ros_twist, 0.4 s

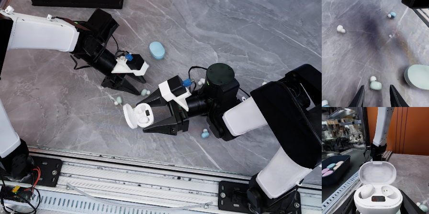R 134 -6 134, -39 92 -2, 92 39 -6, 59. L 263 38 40, -19 -77 -61, -97 25 -1, 36. Camera -99 -70 701, 42 5 -91, 13 -99 0

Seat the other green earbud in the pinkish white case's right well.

right_twist: {linear: {x: 0.000, y: 0.000, z: 0.000}, angular: {x: 0.00, y: 0.00, z: 0.00}}
right_gripper: {position: 0.046}
left_twist: {linear: {x: 0.001, y: -0.011, z: -0.028}, angular: {x: 0.00, y: 0.01, z: -0.07}}
left_gripper: {position: 0.036}
